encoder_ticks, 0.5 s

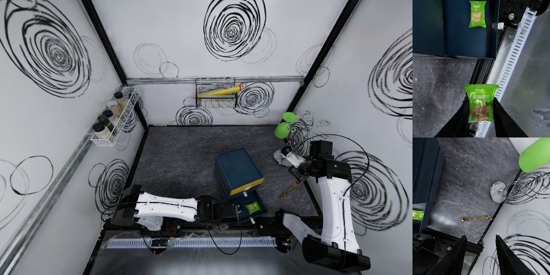R joints -16 56 73 -78 0 -54, 200 -359 268, 46 -12 -88, 52 -77 38, 50. L joints -91 81 60 -51 -5 -20, 13 1 133, 9 -31 -94, -94 -35 2, 38. Camera -129 73 893, 65 -1 -76, -1 -100 0
1868,2687,2881,1158,2045,1438,50,1009,2967,2729,1464,1986,1817,38

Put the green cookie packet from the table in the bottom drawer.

1868,2687,2881,1158,2045,1438,50,1063,3148,2891,1466,2010,1886,36
